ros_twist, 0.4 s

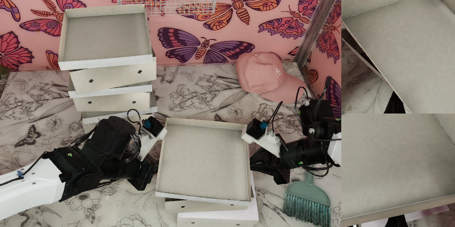R 241 -196 157, 13 72 -68, 94 -32 -15, 0. L 235 21 158, 35 -66 -66, -71 -65 27, 0. Camera -117 1 803, 62 -1 -78, 0 -100 1

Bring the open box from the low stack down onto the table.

right_twist: {linear: {x: 0.019, y: 0.205, z: 0.014}, angular: {x: -0.06, y: -0.02, z: 0.50}}
right_gripper: {position: 0.000}
left_twist: {linear: {x: -0.040, y: 0.190, z: 0.010}, angular: {x: 0.09, y: 0.01, z: 0.14}}
left_gripper: {position: 0.000}
